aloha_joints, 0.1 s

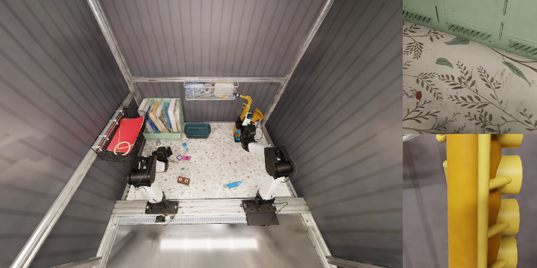R joints 7 106 60 52 11 6, 544 -264 263, 99 -7 8, -6 -99 -14, 54. L joints 3 99 27 44 -18 -8, 397 372 63, 82 36 -45, 39 -92 -1, 89. Camera -125 54 897, 63 0 -77, -1 -100 -1
[0.052, 1.723, 0.464, 0.776, -0.316, -0.138, 1.00, 0.129, 1.847, 1.041, 0.909, 0.185, 0.100, 0.61]

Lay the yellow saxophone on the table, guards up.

[0.052, 1.723, 0.464, 0.776, -0.316, -0.138, 1.00, 0.117, 1.902, 1.072, 0.879, 0.158, 0.102, 0.60]
